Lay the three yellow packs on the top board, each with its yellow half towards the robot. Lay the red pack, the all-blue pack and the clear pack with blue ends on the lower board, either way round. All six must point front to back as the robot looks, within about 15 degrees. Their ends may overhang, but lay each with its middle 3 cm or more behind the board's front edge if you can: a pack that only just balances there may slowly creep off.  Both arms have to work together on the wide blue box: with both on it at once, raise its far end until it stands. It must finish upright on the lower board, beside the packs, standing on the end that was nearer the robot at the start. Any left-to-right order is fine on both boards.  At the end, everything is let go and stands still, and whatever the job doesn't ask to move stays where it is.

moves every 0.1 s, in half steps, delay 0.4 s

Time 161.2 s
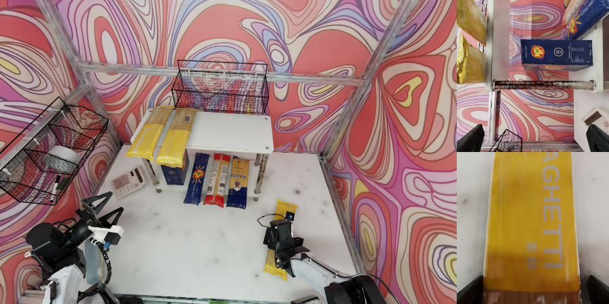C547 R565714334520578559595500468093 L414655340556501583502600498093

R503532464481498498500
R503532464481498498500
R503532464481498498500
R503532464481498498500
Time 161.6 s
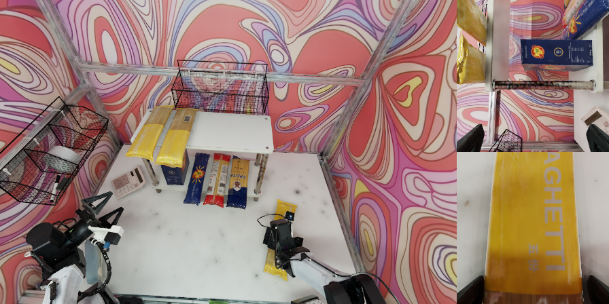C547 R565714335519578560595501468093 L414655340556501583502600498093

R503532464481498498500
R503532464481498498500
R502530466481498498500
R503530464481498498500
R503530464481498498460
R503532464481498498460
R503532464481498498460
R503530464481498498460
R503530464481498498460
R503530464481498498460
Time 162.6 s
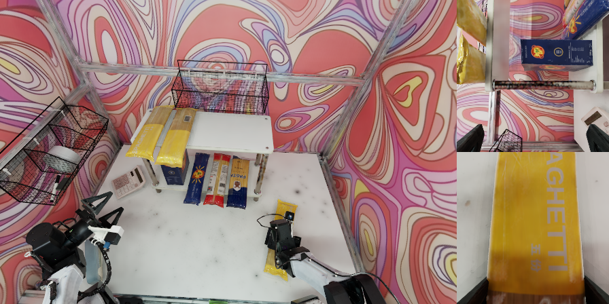C547 R565714335519578560595501469079 L414655340556501583502600498093

R503532464481498498490
R503532464481498498490
R505530465481498498490
R505530465481498498490
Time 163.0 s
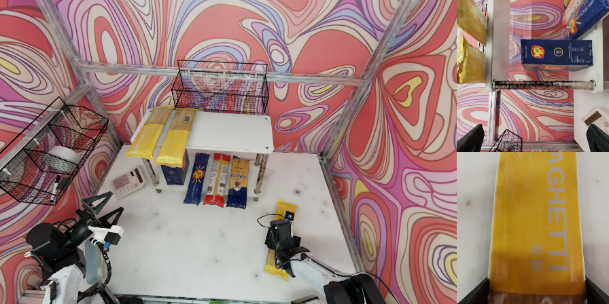C547 R564714335519578560595501469078 L414655340556501583501600498093

R505530465481498498490
R505530465481498498490
R505530465481498498490
R505530465481498498490
R503518471487500497490 L504500498500502500500
R502506478491500498490 L508500496500504500500
R499480492503500500490 L518500494500508500500
R498454506513502500490 L525502492500512500500
R496440517518504499490 L528504491498512499500
R491414536530504501490 L534506489498516499500
R490386554542504503490 L537508486497516497500
R491380562546504504490 L533508488497514497500
R492366568547500505490 L534512486497516497500
R491360562544494502490 L540516486495518496500
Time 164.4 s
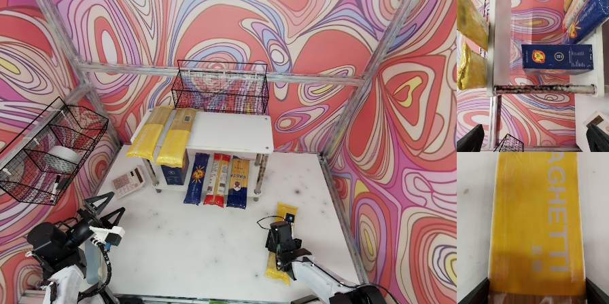C547 R564713331519580557595499470078 L416655340559501581501600498093

R492356555541488500490 L544518484495520496500
R488356547538482500490 L547516484495520496500
R490360541536478501490 L545512482497520497500
R489362535533476501490 L545510482497520497500
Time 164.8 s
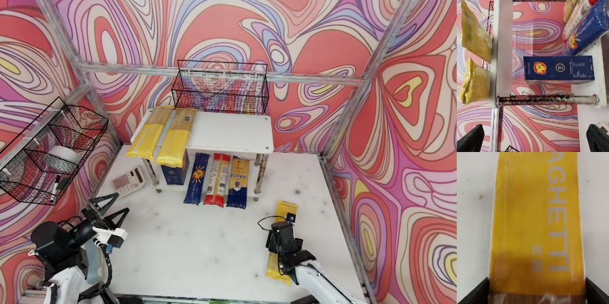C547 R563707331517578561596501472078 L421654339565500576500600499093

R485366534531472500490 L544512484497520497500
R478366536534468499490 L545514482495520496500
R467374540534460499490 L542514483495520496500
R458378543536454501490 L542512483497520497500
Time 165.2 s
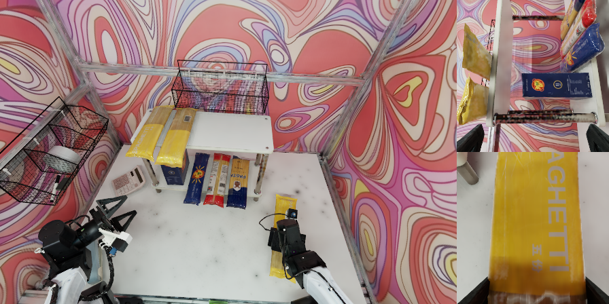C547 R563697331511575565598502481078 L428655337572501569500600499093

R448382548537448499490 L541510484497520497500
R441382550538444500490 L542510483498520499500
R439382553540442501490 L541512484496518499500
R439382553540440501490 L541514484496518499500
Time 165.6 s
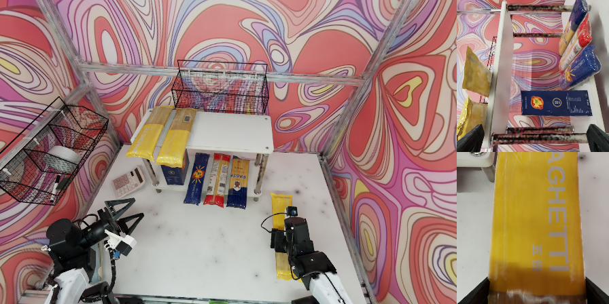C547 R560691329501577564600501497078 L435656335579500562500600499093

R437384552540440501490 L541514484496518499500
R434386550542438503490 L540514489496516499500
R433386548540438504490 L539512490497516500500
R432388546540436504490 L539510490500514500500
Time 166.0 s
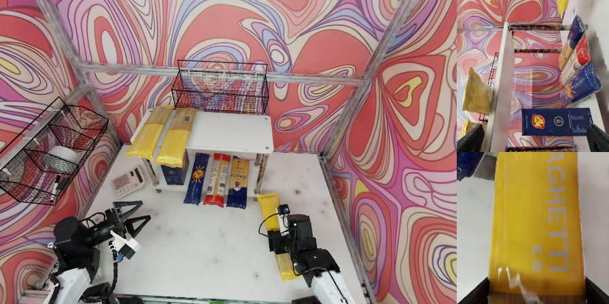C547 R554688329486578561598501522078 L442655332585500552500600500093

R432388546539436506490 L536508491502514501500
R430390541539436509490 L536506491503514500500
R430394539538436510490 L536506491503514500500
R428398535536434509490 L538504492503514500500
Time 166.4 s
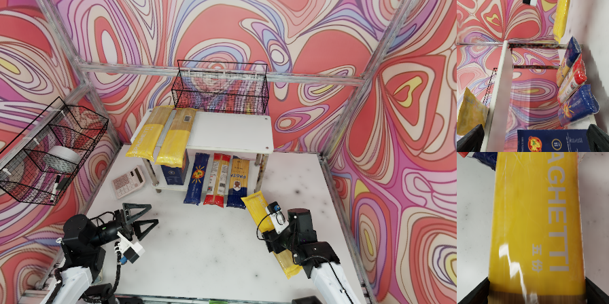C547 R547686329470579554588501547078 L449657330591501542500600497093

R428400532535434511490 L538502492503514500500
R425402529534432512490 L538500492503514500500
R424404524531432515490 L538496492506514499500
R421406518530430517490 L538494492506514499500
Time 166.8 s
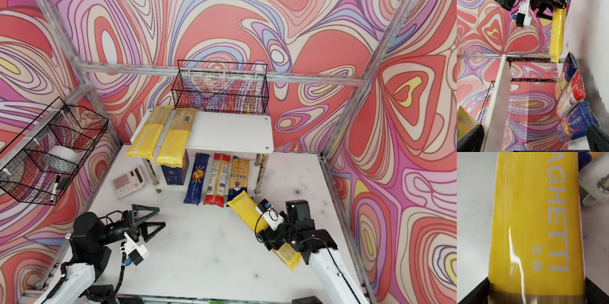C547 R540682330457579544572501570078 L455658328594501533500600496094

R422408514527432517490 L538490495506514499500
R420410510526432519490 L538488495507516498500
R421414505523432519490 L538484497508514499500
R423416502522432520490 L535486498508514499500
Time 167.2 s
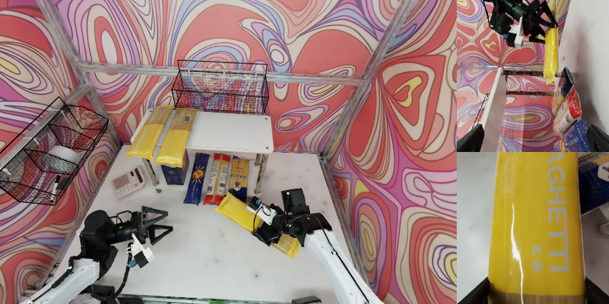C547 R533679331447579530550500586078 L461661325597502524499600494094

R427418498519434521490 L528482500510510498500
R430420495516436521490 L522486502510508498500
R438424491515448523490 L525486505510504498500
R448430488512458523490 L532482508507502498500
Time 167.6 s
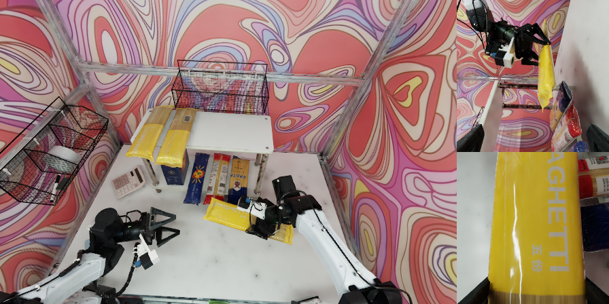C547 R525676332441579514523500597078 L468662323599503514498600493094

R460436489511472524490 L556482514507500498500
R466438491508482525490 L567482518507496498500
R468438495508488525490 L563484520507494498500
R468438498508490525490 L552482524508490496500
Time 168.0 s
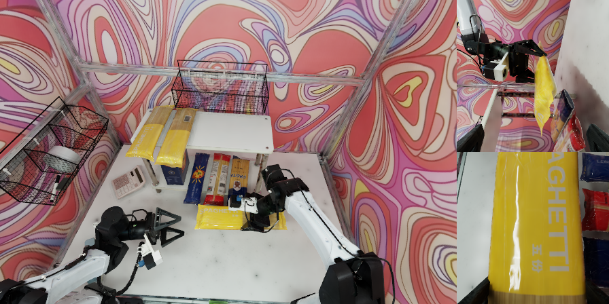C547 R518673332439580499497499600078 L472662322600502509498600494094

R469438500510492526490 L545480526508490496500
R468438502510492526490 L542480524508492496500
R468438502510494526490 L538480520508492496500
R468440502508494525490 L530480517508494493500
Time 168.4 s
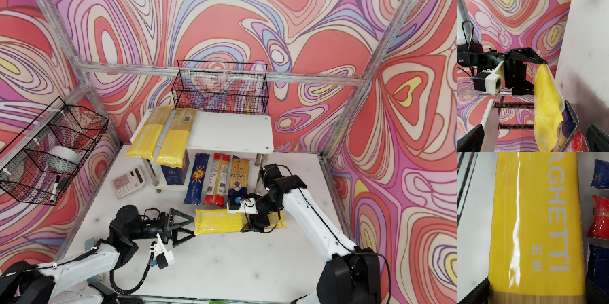C547 R517673331440580495490499599078 L482662322600504506497600493094

R469440500510494523490 L524480515507494495500
R469440500508494525490 L523480513507496495500
R468440502508494525490 L523476513508496493500
R469440500508494525490 L524480512507498495500
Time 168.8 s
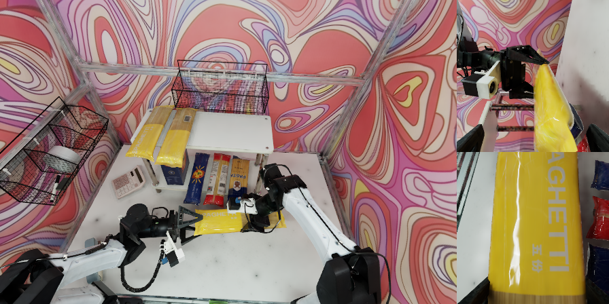C547 R517672331440580494489499599078 L488662324600504508496600494094

R469440503510494523490 L524482512507498495500
R469440500508494525490 L518478509507498495500
R469440503508494525490 L512478507508498493500
R469440503508494525490 L508478506507498495500
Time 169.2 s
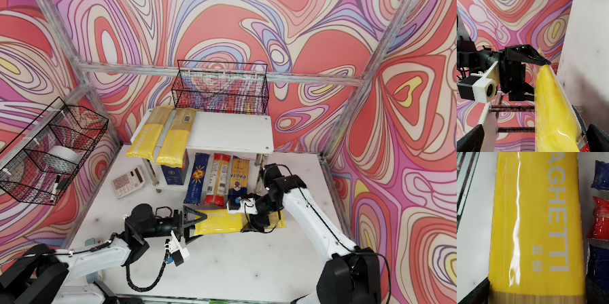C547 R517672331440580494489499599078 L491662325600504509496600494094

R469440500508494525490 L506480505507498495500
R470438502511494524490 L506480505507500495500
R469438500511494524490 L506480505507500495500
R469438500511494524490 L507480503507500495500
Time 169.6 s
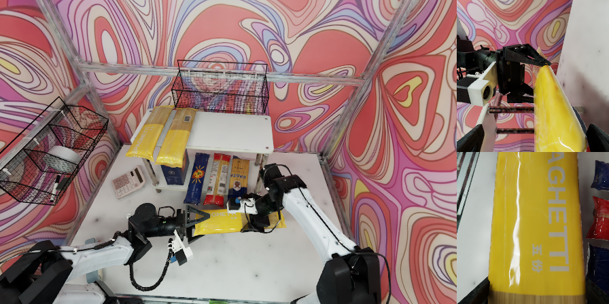C547 R517672331440580494489499599078 L493662325599505509496600494094

R469438500511494524490 L506480505507500495500
R470438502511494524490 L506480505507500495500
R470438502511494524490 L506480505507500495500
R470442502510494523490 L506480505507500495500
R473446499508494522490 L506480505507500495500
R474448500508494522490 L506484502507500495500
R476448498508494522490 L504490501
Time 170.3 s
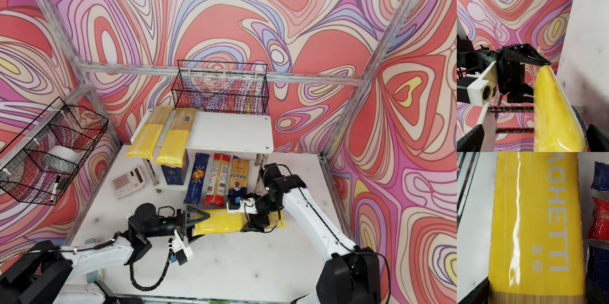C547 R517672331439579494489499599078 L493662325599505509496600494094

R476450498506494521490 L503494500
R476450498506496521490 L502496501
R476450498506496521490
R476452498506496521490
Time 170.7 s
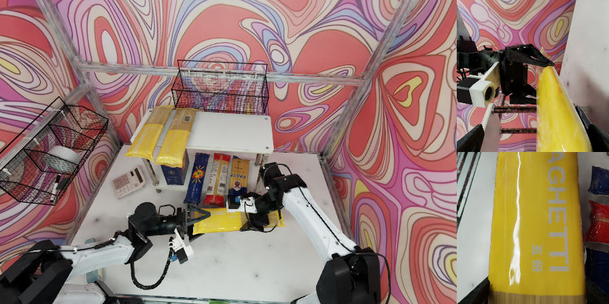C547 R516671331438579495489498599078 L493660326600503509498600497094

R476452498508496519490
R476452498508496519490 L502498501500498500460
R476452498508496519490 L500498500500498500460
R477452500506496521490 L500498500500500500460
R482458501507496516490 L500492500503500497460
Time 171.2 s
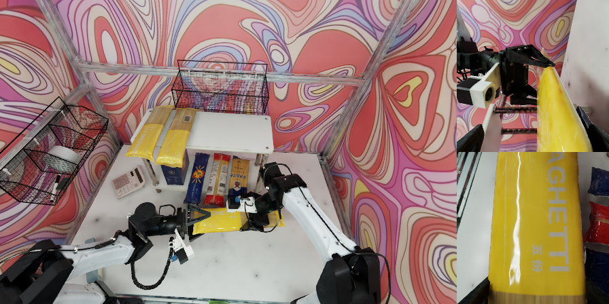C547 R516671331438578495488498599078 L493660326600502509498600497094

R484462500507496513490 L500490500503500497460
R487470500507496511490 L500486500503500497469
R486470501510496510490 L499486502501498496471
R487470503511496512490 L499486502501498496471
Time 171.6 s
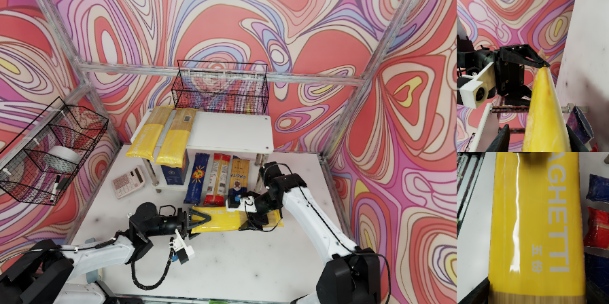C547 R515669331436576494488497599078 L493661326599504510497600496039

R486470504511496512490 L499484502501498496471
R486470504511496512490 L499484502
R486470504511496512490 L497484503
R486470504511496512490 L497484503
